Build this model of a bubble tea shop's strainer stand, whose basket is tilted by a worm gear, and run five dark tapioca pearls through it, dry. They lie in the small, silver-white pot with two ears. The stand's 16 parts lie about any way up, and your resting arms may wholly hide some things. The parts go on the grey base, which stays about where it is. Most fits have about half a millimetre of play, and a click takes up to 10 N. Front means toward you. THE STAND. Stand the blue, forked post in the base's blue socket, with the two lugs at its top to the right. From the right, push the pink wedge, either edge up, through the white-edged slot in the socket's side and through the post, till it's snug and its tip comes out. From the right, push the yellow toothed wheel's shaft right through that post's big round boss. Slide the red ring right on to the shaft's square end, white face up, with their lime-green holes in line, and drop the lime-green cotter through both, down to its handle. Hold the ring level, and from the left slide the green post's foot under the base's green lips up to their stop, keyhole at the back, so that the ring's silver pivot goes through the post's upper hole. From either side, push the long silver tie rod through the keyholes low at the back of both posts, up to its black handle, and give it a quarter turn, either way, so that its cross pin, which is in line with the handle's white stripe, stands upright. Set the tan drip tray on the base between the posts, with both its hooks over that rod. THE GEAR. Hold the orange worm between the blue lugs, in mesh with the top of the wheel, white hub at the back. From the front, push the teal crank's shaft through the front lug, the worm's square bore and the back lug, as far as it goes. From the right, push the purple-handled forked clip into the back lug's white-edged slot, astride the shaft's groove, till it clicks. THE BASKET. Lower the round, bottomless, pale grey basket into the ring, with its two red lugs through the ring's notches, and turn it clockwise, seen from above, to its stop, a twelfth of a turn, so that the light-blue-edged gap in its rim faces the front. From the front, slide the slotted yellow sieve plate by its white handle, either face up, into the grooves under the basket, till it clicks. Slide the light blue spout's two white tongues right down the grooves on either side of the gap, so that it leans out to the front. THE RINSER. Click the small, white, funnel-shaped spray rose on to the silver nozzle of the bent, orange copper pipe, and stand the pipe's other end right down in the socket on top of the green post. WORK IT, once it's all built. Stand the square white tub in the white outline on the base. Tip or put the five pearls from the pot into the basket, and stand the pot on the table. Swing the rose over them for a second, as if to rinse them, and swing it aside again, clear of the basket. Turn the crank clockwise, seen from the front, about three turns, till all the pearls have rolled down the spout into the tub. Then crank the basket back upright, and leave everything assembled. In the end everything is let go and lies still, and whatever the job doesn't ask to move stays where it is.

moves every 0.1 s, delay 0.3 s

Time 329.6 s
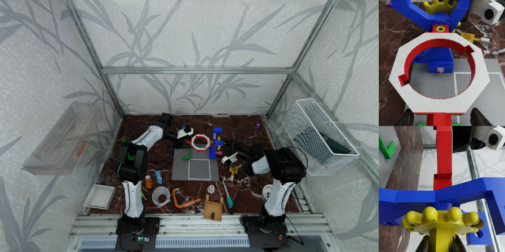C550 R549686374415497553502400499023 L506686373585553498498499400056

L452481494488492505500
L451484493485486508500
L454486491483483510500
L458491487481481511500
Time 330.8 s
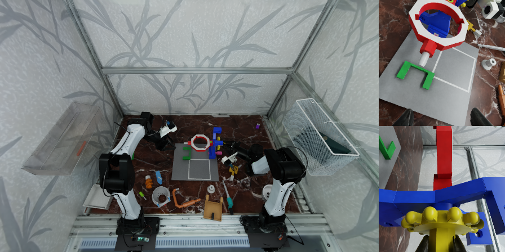C550 R549686374415497553502400499023 L481676363574567504533468411056

L463509476478474512500
L463508475478474512500
L464508474479474512500
L465508474479474512500
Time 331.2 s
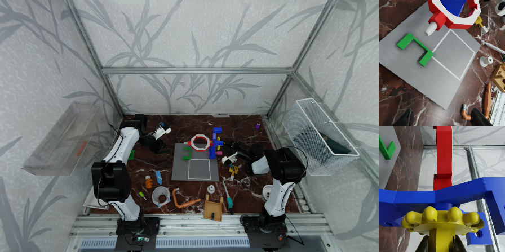C550 R549686374415497553502400499023 L473676357567574506553458427056

L465510472479473511500
L466510472480473511500
L466510471480473511500
L467511472480473511500
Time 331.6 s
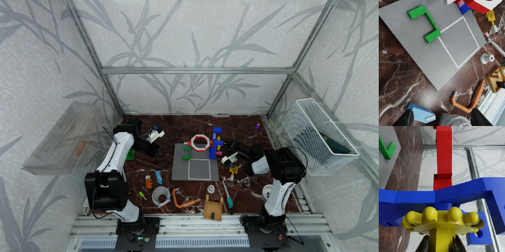C550 R549686374415497553502400499023 L466676349559580508571453448056

L467512472480473511500
L468513472480472511500
L469514472480472512500
L469514472481472512500
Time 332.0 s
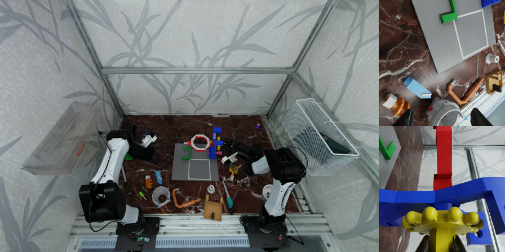C550 R549686374415497553502400499023 L460677342552585508583453469056

L469515473481472512500
L468517475482472512500
L469518477483472511500
L469521480483472511500
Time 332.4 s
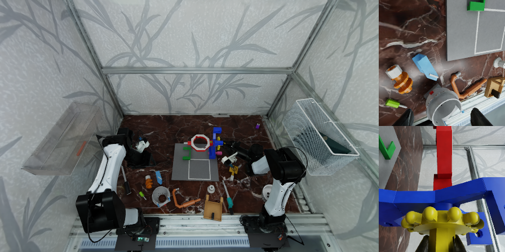C550 R549686374415497553502400499023 L454679335543590507590457496056

L469522482484473512500
L469525485484473512500
L468527486484473512500
L467530488484473512500
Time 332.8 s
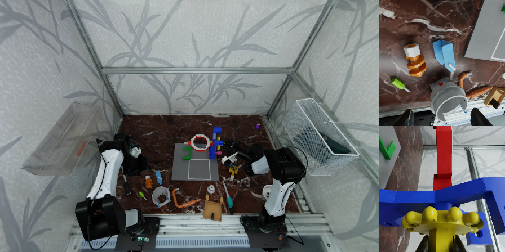C550 R549686374415497553502400499023 L447684328534594503590466526056

L467532488483473513500
L470536486482475512500
L472538484482477511500
L477528487486482509500
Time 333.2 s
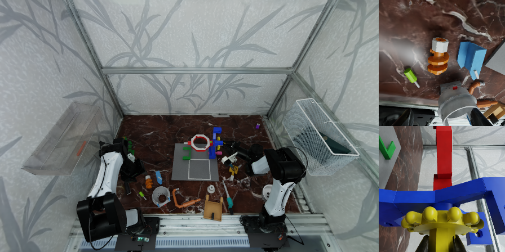C550 R549686374415497553502400499023 L441692324526596498584478550056

L481525490490486508500
L485523492492489507500
L487525490492491506500
L488520491492492505500
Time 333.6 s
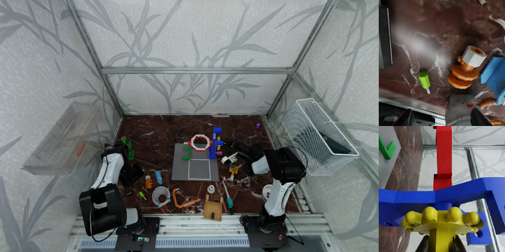C550 R549686374415497553502400499023 L437701321522597490574490566056

L489516491493494504500
L491513490493496503500
L492513488493497503500
L493512487492497502500
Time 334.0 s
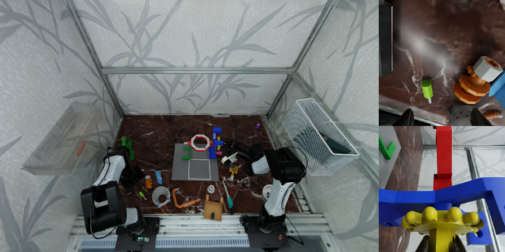C550 R549686374415497553502400499023 L436706320521597489571493570056

L494512487492497502500
L494512487492497502500
L494511487492498502500
L494508489493498502500
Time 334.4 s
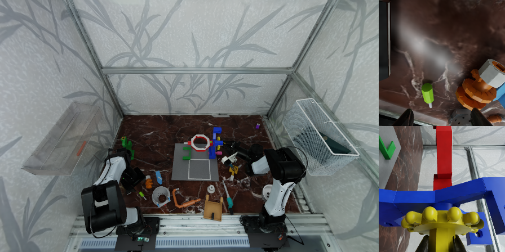C550 R549686374415497553502400499023 L437709319521597488570493571056

L493506491493497502500
L492505491493497503500
L492505490493497503500
L493504490493497503500
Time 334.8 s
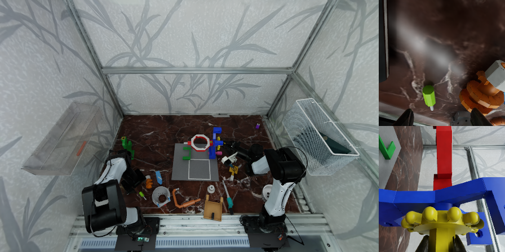C550 R549686374415497553502400499023 L437711318521597487570494571056

L494503491494498502500
L495502492495498502500
L496500494496499501500
L499500495
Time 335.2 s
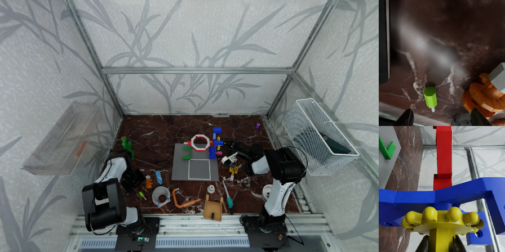C550 R549686374415497553502400499023 L437712317520597485570496571056

L500499497
hold
hold
hold
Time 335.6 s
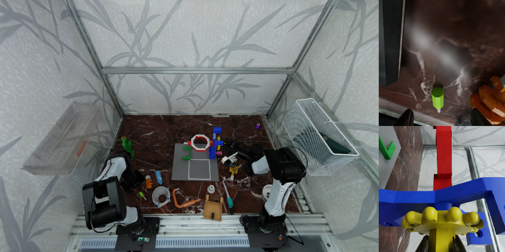C550 R549686374415497553502400499023 L435712315519597482569500572056

hold
hold
hold
hold
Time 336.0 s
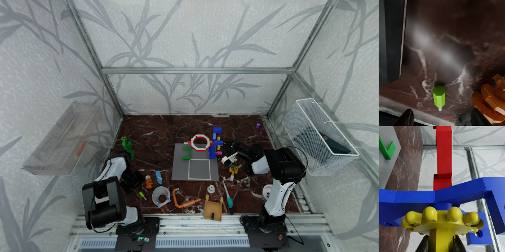C550 R549686374415497553502400499024 L435712315519596481569500572056

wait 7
L499506502502499501484
L498512502504499501484
L498512501503499501491
L500514499
L501514500
L502515499
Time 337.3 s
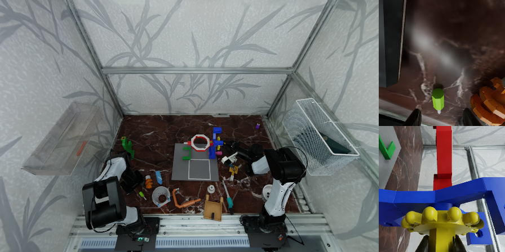C550 R549686374415497553502400499024 L435713315519597483569500573041

L502512498
L503511497
L503511496500500500500
L504512493499500500500
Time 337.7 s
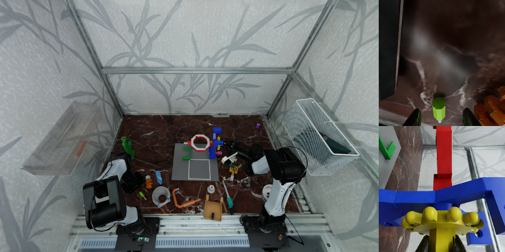C550 R549686374415497553502400499024 L435716315519597484568499573041

L504511493498500500500
L503509494
L502507496
L502506497
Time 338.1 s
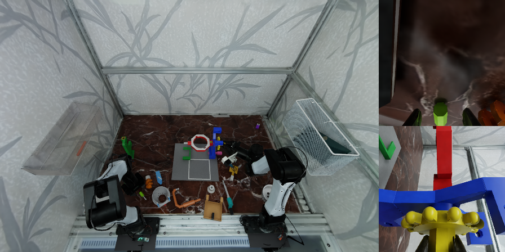C550 R549686374415497553502400499024 L435718314519597483568499573041

L502505497
L502505497
L502504497
L501503499
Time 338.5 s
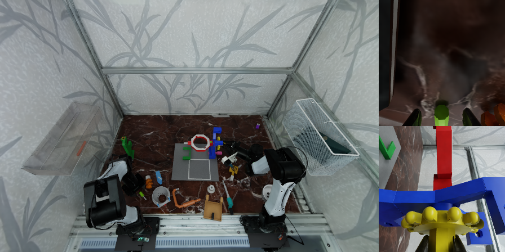C550 R549686374415497553502400499024 L436719314519597483568500574041

hold
hold
hold
hold
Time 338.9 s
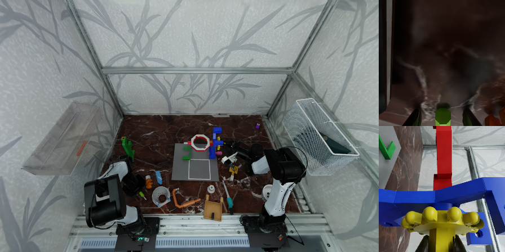C550 R549686374415497553502400499024 L436720313519597482568500574041

hold
L501500499500500500460
L501500500500500500460
L500500500500500500482
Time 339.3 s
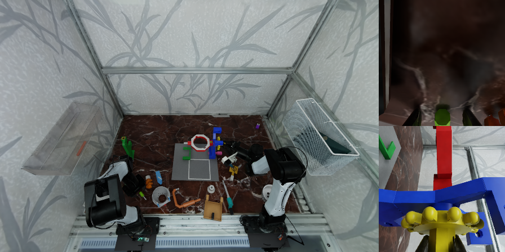C550 R549686374415497553502400499024 L436720313519597483568500574041

L500499500500500500488
L500499500500500500488
L500499500500500500488
hold
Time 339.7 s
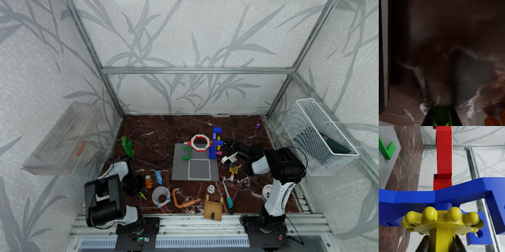C550 R549686374415497553502400499024 L436720313519597482568500573013

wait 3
L503485495498501498490
L505471490495501497490
L506461497500503497490
L507457506505505497490
L511457514512509496490
L515458519516512495490
L517459522520515495490
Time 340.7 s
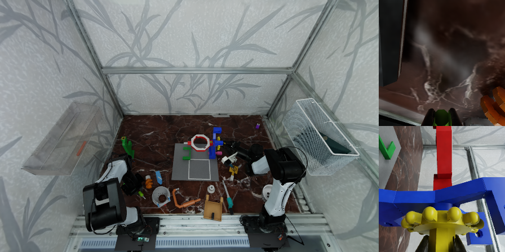C550 R549686374415497553502400499024 L437713313519596482568500573013

L518460524522516496490
L518461525524516496490
L518461527525516497490
L519462530525517497490
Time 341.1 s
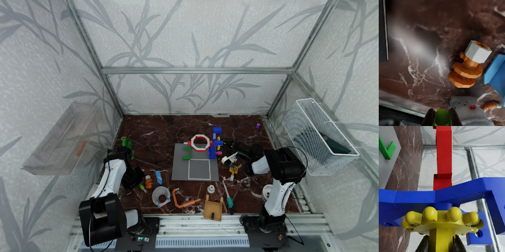C550 R549686374415497553502400499024 L440701319520598496575487564013

L520462533526518497490
L522463537526519496490
L524463540527520496490
L526463544528521496490
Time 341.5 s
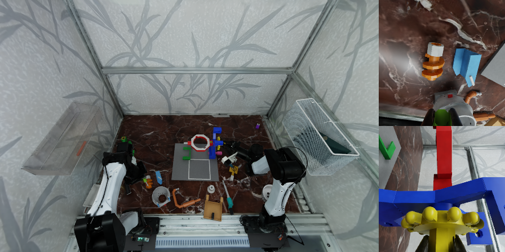C550 R549686374415497553502400499024 L445691325522597514583474548013

L528462547529522496490
L529464548529522496490
L531465549528521496490
L524472541523517496490
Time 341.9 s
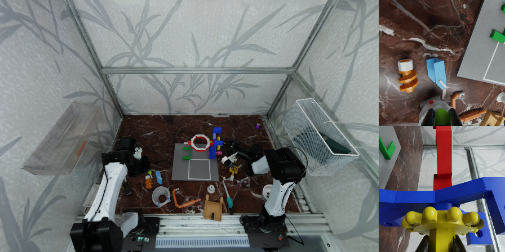C550 R549686374415497553502400499024 L452683333529592527589464527013

L526471541523517496490
L528470543524518496490
L527471539522516497490
L530470540523517496490
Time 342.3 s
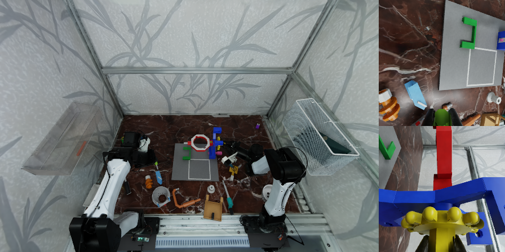C550 R549686374415497553502400499024 L460677343538585537591458504013

L532470541524518496490
L530471538523517496490
L533471538524518495490
L536469538525518495490
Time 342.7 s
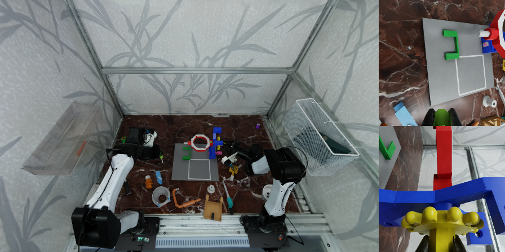C550 R549686374415497553502400499024 L466675350544580540589456489013

L533469535524517495490
L536468535525518494490
L539468535526519494490
L536469531524517494490
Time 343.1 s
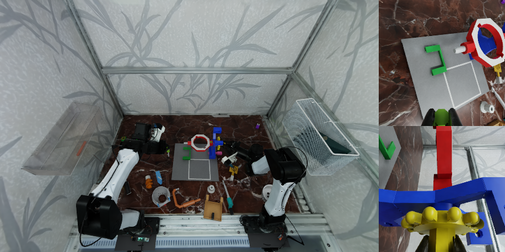C550 R549686374415497553502400499024 L476672358553573543584457468013

L539468529525518494490
L541467528527518493490
L537467526525516494490
L540467524526518493490
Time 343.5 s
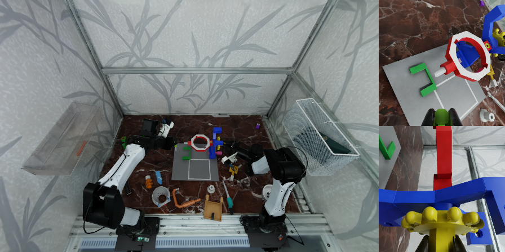C550 R549686374415497553502400499024 L486670365562566543577459451013

L543466524527519493490
L538468521525516493490
L541468518526517492490
L543468516527518492490
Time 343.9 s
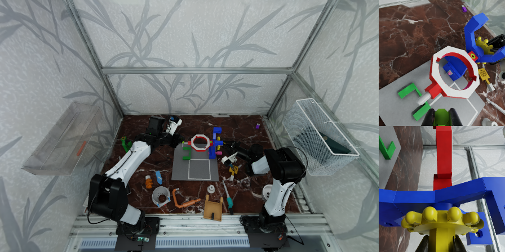C550 R549686374415497553502400499024 L496668370570558541568464436013

L537468515525516492490
L541468513526517491490
L543468510527518491490
L536469510524515492490
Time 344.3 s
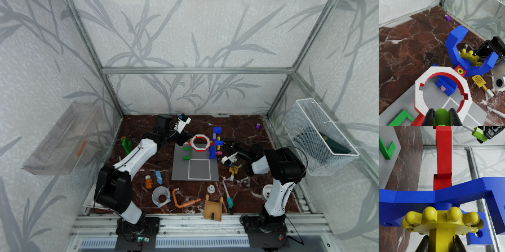C550 R549686374415497553502400499024 L507666373578550538556471422013

L540470506525517491490
L542470504527518490490
L534471505524515491490
L534479502522514491490
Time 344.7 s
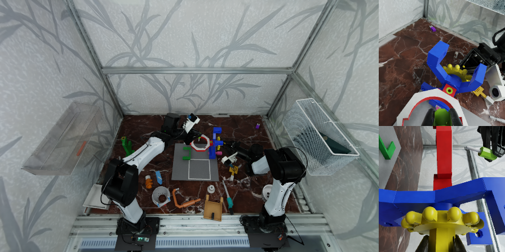C550 R549686374415497553502400499024 L518664374585542532543479412013

L531482500520513491490
L528484501519511492490
L523489503517509493490
L517490504515506493490
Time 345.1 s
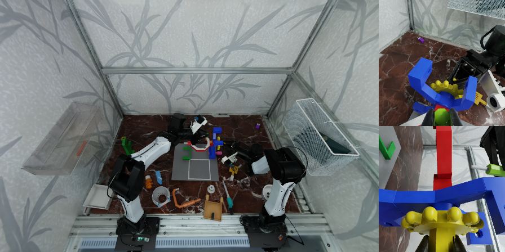C550 R549686374415497553502400499024 L528664373590535526531488406013

L512487506514505493490
L508491505512504494490
L506495503509503496490
L504499502508503497490
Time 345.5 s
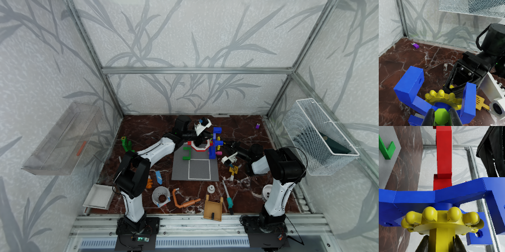C550 R549686374415497553502400499024 L533666373592531522526493404013

L504501501507503497490
L503503501506502497490
L503503501506502497490
L503502502506502497490
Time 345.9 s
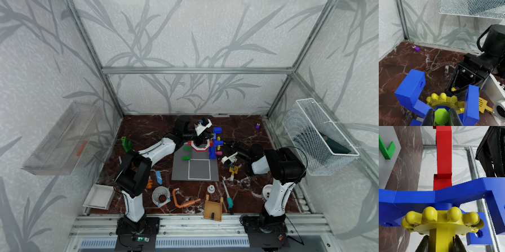C550 R549686374415497553502400499024 L534667374593529523525495403013

L504498503507502497490
L504495503507502497490
L504494503507502497490
L504493503507502497490
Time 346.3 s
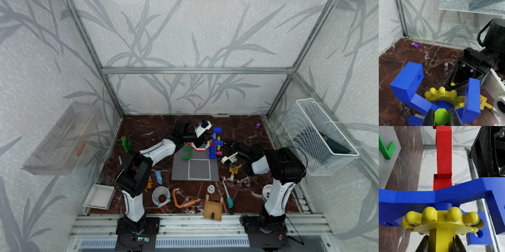C550 R549686374415497553502400499024 L534670373593530522525494403013

L504493503507502497490
L504493503507502497490
L504493502507502497490
L503494501506502497490
L502495500504502498490
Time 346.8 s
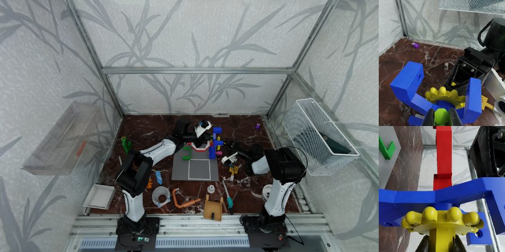C550 R549686374415497553502400499024 L534670373593530522525495403013

L501498499
hold
hold
hold
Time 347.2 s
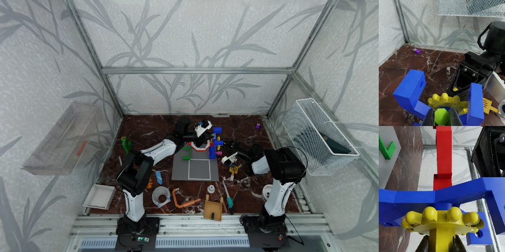C550 R549686374415497553502400499024 L535668374594526523523500403013

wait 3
L499501500501498500490
L499500501503497499490
L498501500504497498490
L498498501505496498490
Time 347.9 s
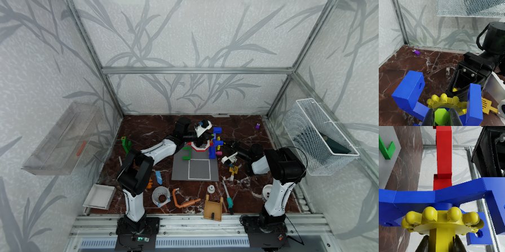C550 R549686374415497553502400499024 L535668374594526522523500403013

L499496502504496498490
L499497501502497499490
L500496501
L500496500
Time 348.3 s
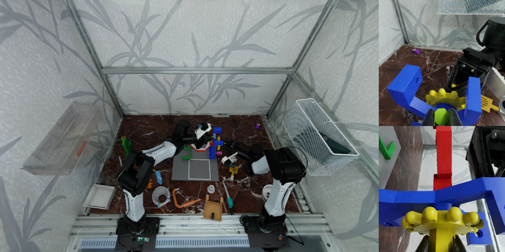C550 R549686374415497553502400499024 L534671373594525523524502403013

L500496500
L500496501
L500496501
L500497501
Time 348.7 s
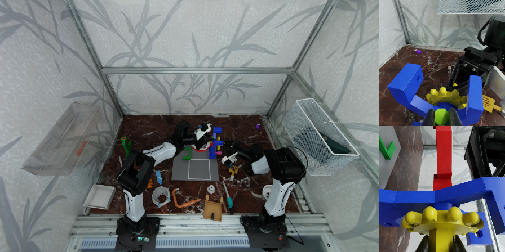C550 R549686374415497553502400499024 L534672373594524524524503403013

L500498501
L499499501
L499500501
L499500501
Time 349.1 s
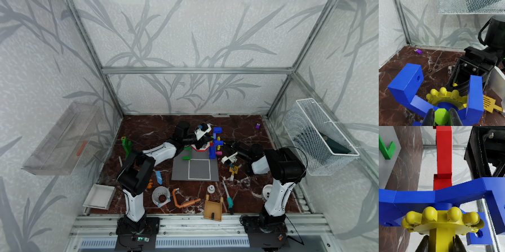C550 R549686374415497553502400499024 L534672373594524525525503403013

L500502501
L500503501
L500503501
L500503501
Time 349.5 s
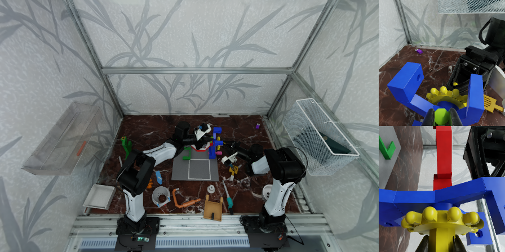C550 R549686374415497553502400499024 L534672373594524525525504403013

L500503501
L500503501
L500503501
L500502501
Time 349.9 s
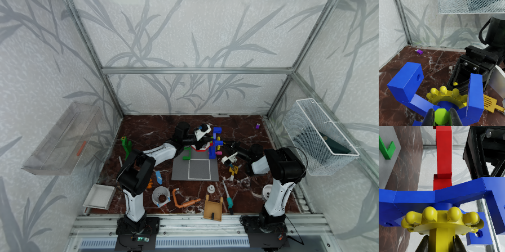C550 R549686374415497553502400499024 L534672373594524526525504403013

L500502501
L500502501
hold
hold
hold
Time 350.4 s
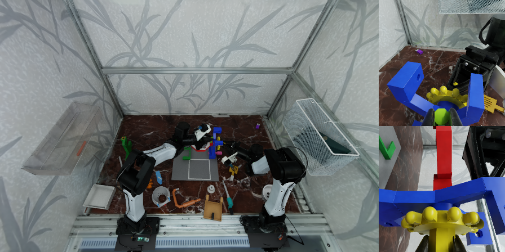C550 R549686374415497553502400499024 L534673373594524526526504403013

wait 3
L500500499500501500490
L499506499498500501490
L499512499497500502490
L499512499497500502490
L499512499497500502490
L498511499
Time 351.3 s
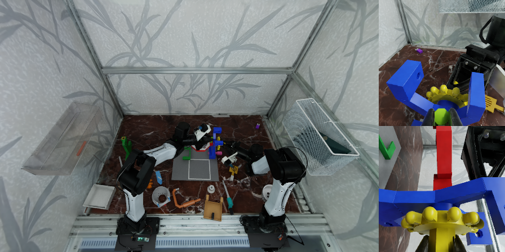C550 R549686374415497553502400499024 L534673373594524526526503403013

L498511499
L499512499
L499512499
L498512499
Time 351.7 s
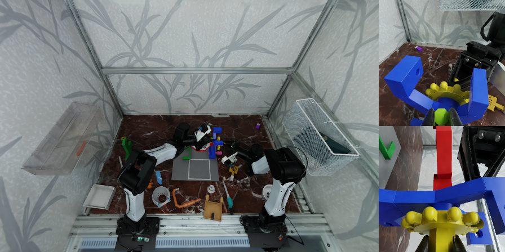C550 R549686374415497553502400499024 L534675373593525525526502403013

L498511499
L498511499
L499506499500500500490
L500502499501501500490
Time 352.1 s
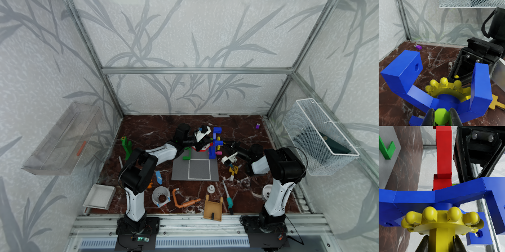C550 R549686374415497553502400499024 L534677373593525525526502403013

hold
hold
hold
L500502500
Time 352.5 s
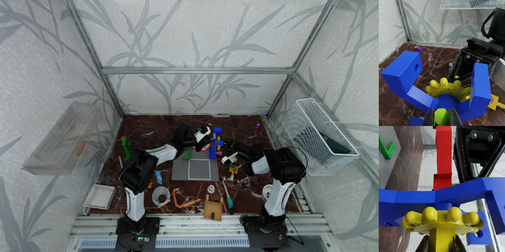C550 R549686374415497553502400499024 L534677373594524526526503403013

L500502500
hold
hold
hold
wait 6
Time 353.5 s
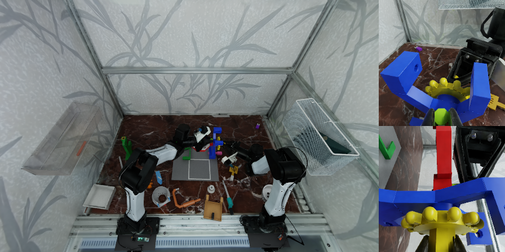C550 R549686374415497553502400499024 L534677373594524525525504403013

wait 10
L499501500500499500516
L499501500499499500516
L499501500500499500514
L499495501
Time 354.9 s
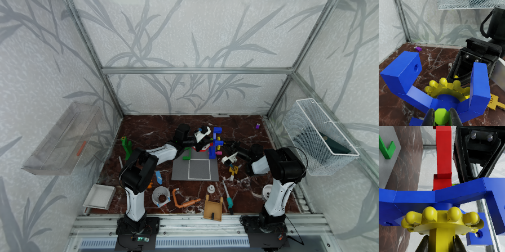C550 R549686374415497553502400499024 L535677373594524525525504403014

L500492501503499498500
L500492501503499498500
L500492501
L499493501
